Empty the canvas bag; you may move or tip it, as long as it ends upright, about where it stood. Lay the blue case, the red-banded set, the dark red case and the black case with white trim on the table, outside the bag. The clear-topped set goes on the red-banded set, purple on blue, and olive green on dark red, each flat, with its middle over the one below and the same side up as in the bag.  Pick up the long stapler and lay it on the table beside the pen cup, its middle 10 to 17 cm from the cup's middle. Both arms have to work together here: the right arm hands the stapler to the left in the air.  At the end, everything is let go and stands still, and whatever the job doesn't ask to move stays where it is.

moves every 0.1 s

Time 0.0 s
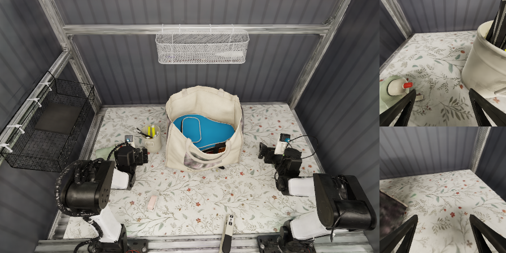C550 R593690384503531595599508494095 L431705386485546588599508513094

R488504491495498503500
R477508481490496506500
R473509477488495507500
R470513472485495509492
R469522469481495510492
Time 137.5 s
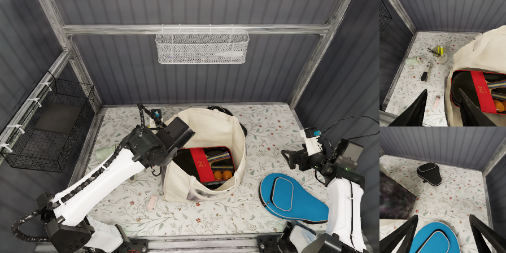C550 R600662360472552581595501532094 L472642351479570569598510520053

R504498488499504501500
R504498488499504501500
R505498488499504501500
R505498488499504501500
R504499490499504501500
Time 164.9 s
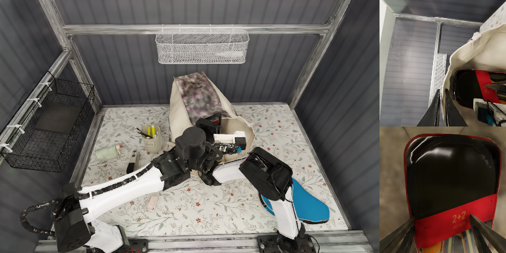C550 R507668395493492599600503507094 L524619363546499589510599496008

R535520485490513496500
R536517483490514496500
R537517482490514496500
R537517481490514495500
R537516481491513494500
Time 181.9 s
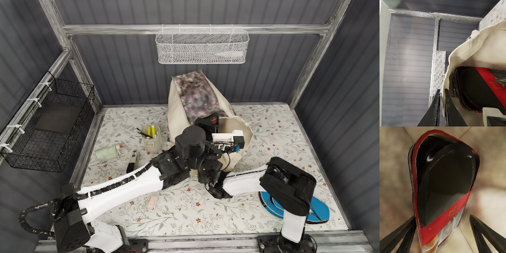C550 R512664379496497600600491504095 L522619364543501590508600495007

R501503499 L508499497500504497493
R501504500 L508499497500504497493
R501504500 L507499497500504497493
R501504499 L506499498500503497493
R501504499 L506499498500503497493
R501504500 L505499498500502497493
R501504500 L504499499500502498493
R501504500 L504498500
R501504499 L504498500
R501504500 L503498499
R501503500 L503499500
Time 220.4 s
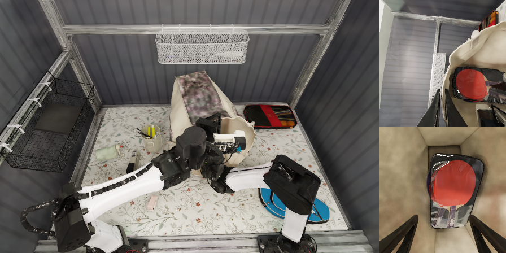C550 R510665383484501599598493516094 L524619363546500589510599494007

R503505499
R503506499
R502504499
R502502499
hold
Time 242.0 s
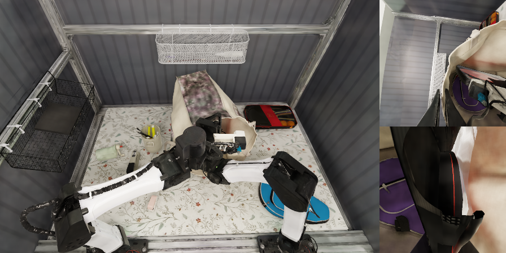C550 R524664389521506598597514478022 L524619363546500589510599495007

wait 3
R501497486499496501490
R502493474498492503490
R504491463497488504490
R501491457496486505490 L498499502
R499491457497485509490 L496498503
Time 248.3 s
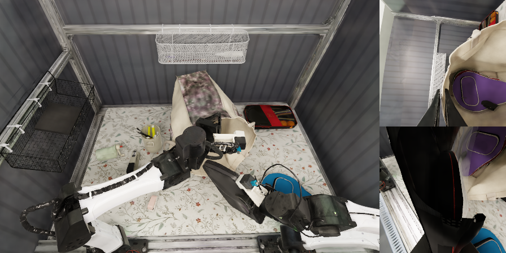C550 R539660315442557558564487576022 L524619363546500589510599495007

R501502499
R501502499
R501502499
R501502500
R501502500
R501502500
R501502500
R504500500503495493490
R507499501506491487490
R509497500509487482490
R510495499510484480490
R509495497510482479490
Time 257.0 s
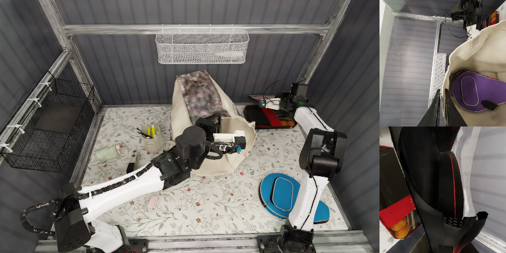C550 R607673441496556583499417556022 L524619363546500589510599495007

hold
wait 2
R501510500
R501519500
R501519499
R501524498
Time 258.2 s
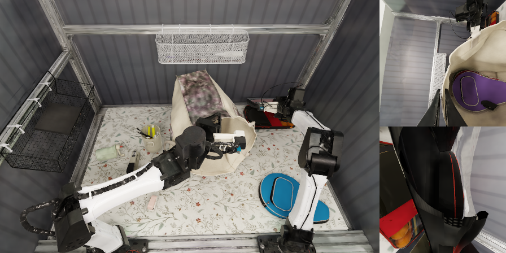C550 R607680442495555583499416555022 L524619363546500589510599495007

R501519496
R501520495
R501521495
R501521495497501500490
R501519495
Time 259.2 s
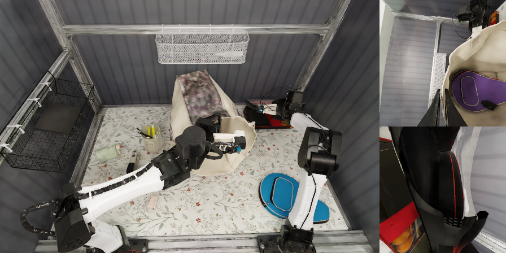C550 R607683443496554584499416554022 L524619363546500589510599495007

R501512494497501500490
R502507496
R502502498
R502502498
R502502498
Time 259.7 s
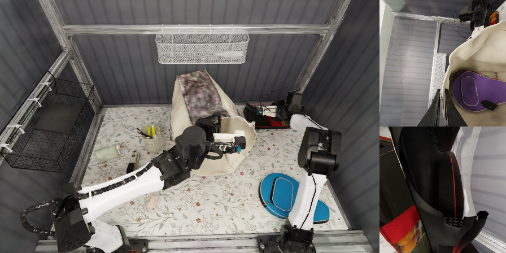C550 R607686441495555583499417555022 L524619363546500589510599495007

R502502498
R501502498
R501501498
R501501498
R500501498
R500501498
R500501498
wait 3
R500504499
R500507499
R500509499
R500509499
R500509499499500500524
R500509498498500500524
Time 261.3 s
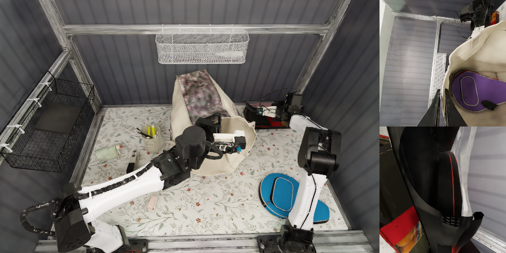C550 R607686442496555584499416555025 L524619363546500589510599495007

R500508498498500500520
R499508499
R498507499
R497507499
R497514496
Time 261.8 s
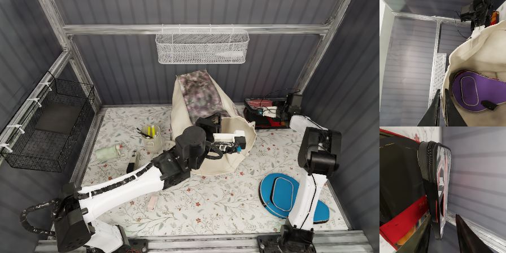C550 R608687442498554584498416554045 L524619363546500589510599495007

R497521493
R497528489497499501508
R498528488497499501508
R499521491499499501507
R499516492
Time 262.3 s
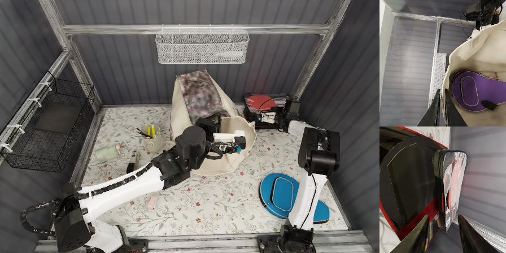C550 R608695438498556583498417556054 L524619363546500589510599495007

R499511491
R498508488
R498504483
R498499478
R498498472
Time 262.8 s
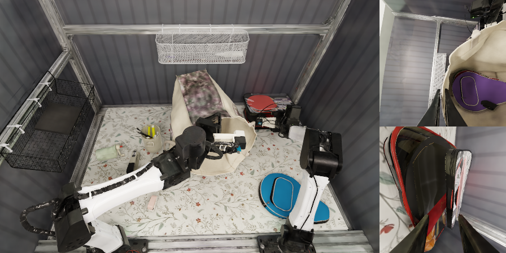C550 R609697432498555583499417555054 L524619363546500589510599495007

R497496471
R497488470499498502500
R496479470500497502500
R496471472500497501500
R496469472499497501500
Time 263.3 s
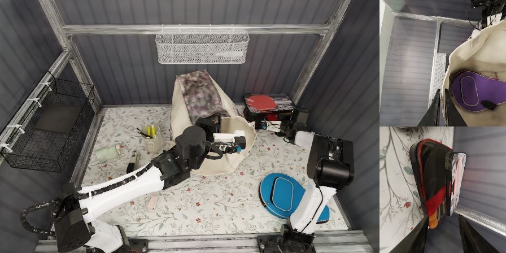C550 R610689422499553585498415553054 L524619363546500589510599495007

R495478477497497502500
R494490479495498503500
R494504485493498503500
R493512488493498503500
R494513490493498503500
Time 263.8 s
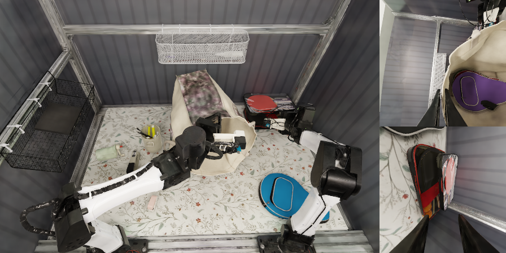C550 R610682418499552585498415552054 L524619363546500589510599495007

R494511492494498503500
R494510492495498503500
R494509493496498502500
R495507494497498502500
R496504496498498502500
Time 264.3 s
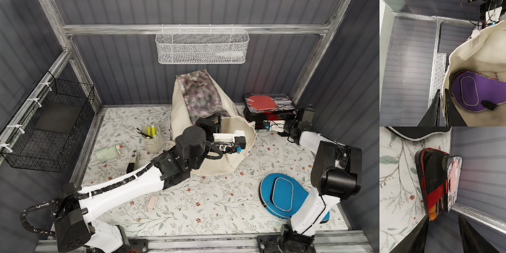C550 R609685416497555583499417555054 L524619363546500589510599495007

R498500498
hold
R500498500
hold
hold
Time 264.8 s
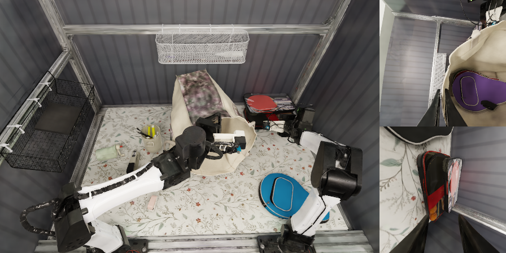C550 R609684416495556583499417556054 L524619363546500589510599495007

hold
R502500508499505506500
R503500516498510513500
R504500524498514519500
R505503530497517522500
R505511528495518524500
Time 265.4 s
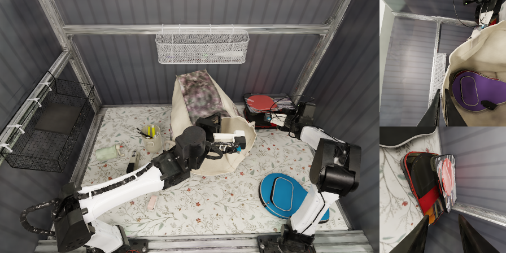C550 R610681422496554584518418554054 L524619363546500589510599495007

R505515526494518525500
R503514526494519526500
R502513527494519526500
R502512528494519526500
R501513528494519526500
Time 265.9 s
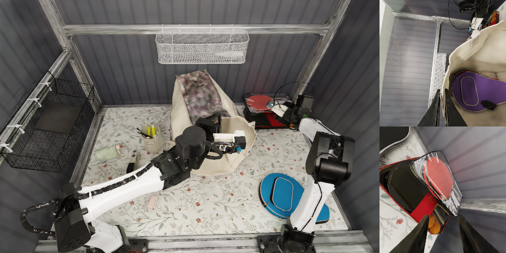C550 R612681431496556583547428551054 L524619363546500589510599495007

R501515527494519526500
R501516526494519526500
R501516526494519526500
R500516526494518526500
R500516526494518526505
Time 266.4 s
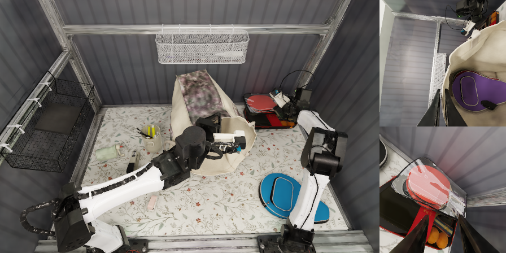C550 R615681442496557582578450539055 L524619363546500589510599495007

R500517526493518526505
R499519526493518526500
R498521526493518526500
R497527524493517525500
R497530522493515523500
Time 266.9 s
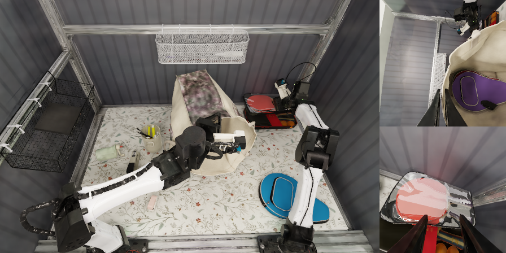C550 R617681452495558581594476523059 L524619363546500589510599495007

R496531517493513519500
R496529514494510516500
R495526512494508513500
R495523512496507510500
R494523511496505509500
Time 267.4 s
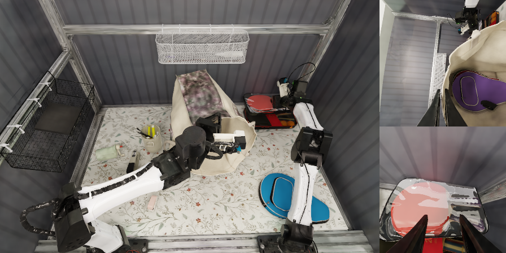C550 R618686457495561579599492513059 L524619363546500589510599495007

R494524508496505508500
R494524509496504507500
R494524509496504507500
R494522509497503506500
R493521506497502505500
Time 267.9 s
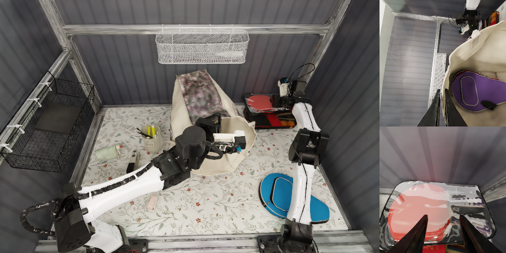C550 R618688459495562579600499508059 L524619363546500589510599495007

R492520504497501503500
R493517504498500502500
R493516505
R493516505
R494515504
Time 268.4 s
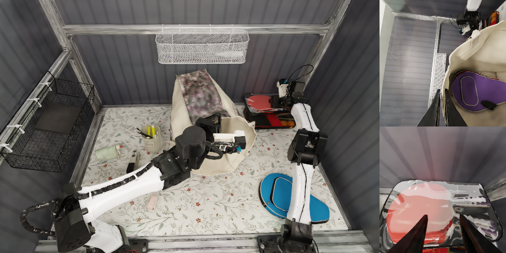C550 R617691459494563578600501508059 L524619363546500589510599495007

R495511502
R498502501
R501496501
R502496501
R502496501
R502496501
R502496501
R502496501
R502496501
R502496501
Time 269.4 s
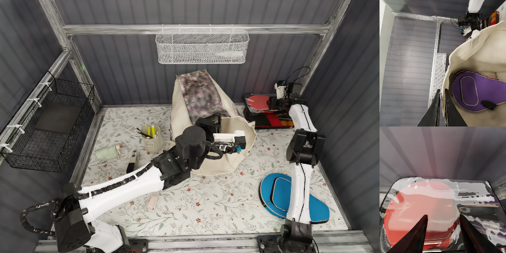C550 R616693460493564577600501508059 L524619363546500589510599495007

R502497501
R502498500
hold
hold
hold
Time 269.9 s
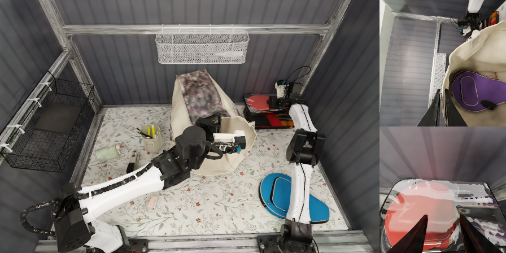C550 R616693460493563578600501508059 L524619363546500589510599495007

hold
hold
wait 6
R500498500
R500497500
R500503500
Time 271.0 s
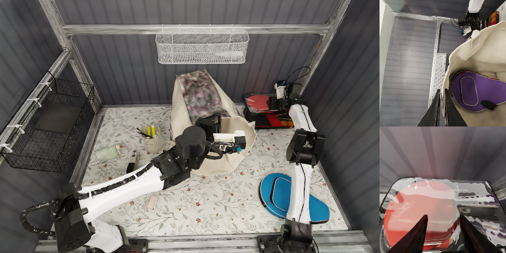C550 R616694460493563577600501508059 L524619363546500589510599495007

R500509500
R500513500
R501510501
R500512500
R500515498
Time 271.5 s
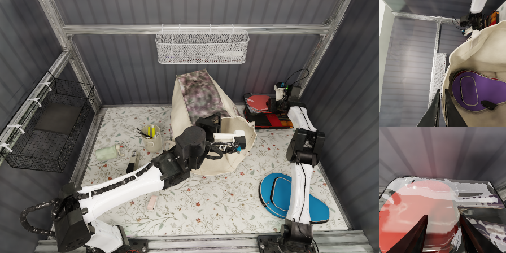C550 R616696461493561579600500508059 L524619363546500589510599495007

R499516495497501501500
R499516492496501501500
R499516487496501501500
R499516483495501501500
R498515477494502501500
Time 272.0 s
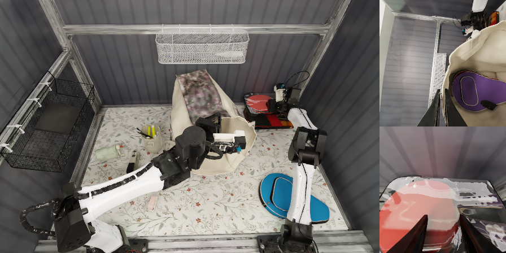C550 R616696459494558581600500508059 L524619363546500589510599495007

R498516475493502501500
R498516473493502502500
R498515474494502501500
R499515473494502501500
R500515473494502501500
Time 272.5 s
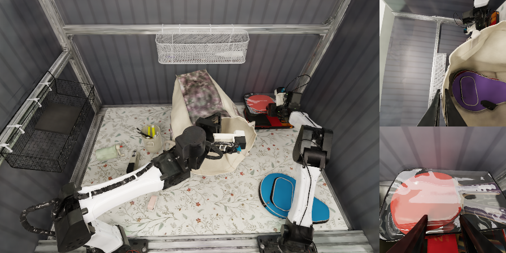C550 R614696452493559580600501508059 L524619363546500589510599495007

R502515480494502501500
R503515481495502501500
R503515482495502501500
R503514479494502501500
R503514483494502501500
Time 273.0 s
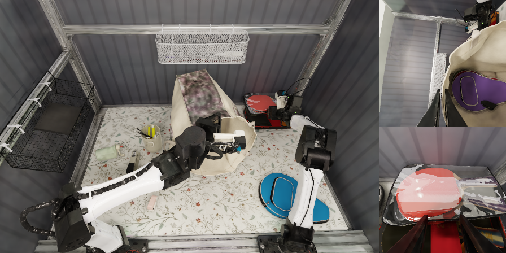C550 R613697446494559580600501507059 L524619363546500589510599495007

R503514485494502501500
R503508487496502500500
R503501488498502500500
R503495492
R504489495
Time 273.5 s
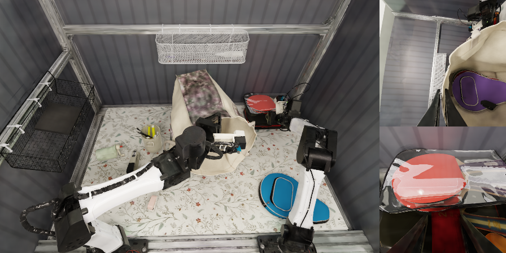C550 R613702441494564577600502507059 L524619363546500589510599495007

R505490496
R505491496
R505491498
R505490500
R504490501
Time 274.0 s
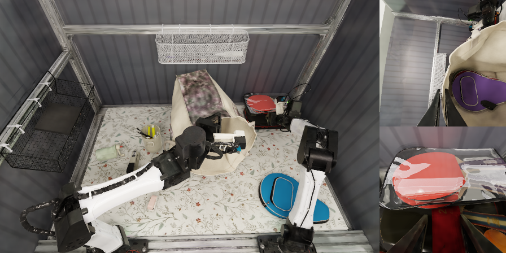C550 R613702440494564576600502506059 L524619363546500589510599495007

R504490501
R504490501
R504491501
R504494500
R502498500
hold
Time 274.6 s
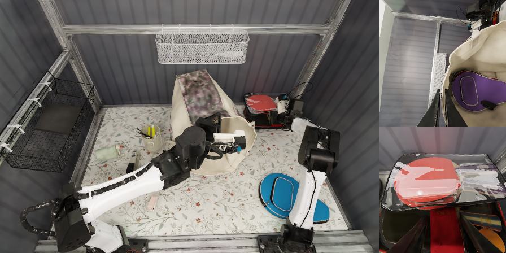C550 R614699440495563578600501505059 L524619363546500589510599495007

hold
hold
R499502500
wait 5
R500492501499499500500
R500482502499497500500
R500479507500497500500
R502476512501497500500
R501483517501497500500
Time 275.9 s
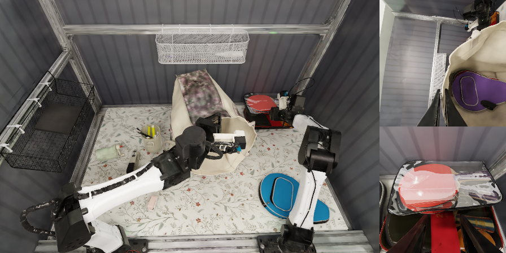C550 R615693442495562579600501505059 L524619363546500589510599495007

R501494519499497500500
R500508522497497500500
R498523522494497501500
R497530521492497502500
R498528521492497501500
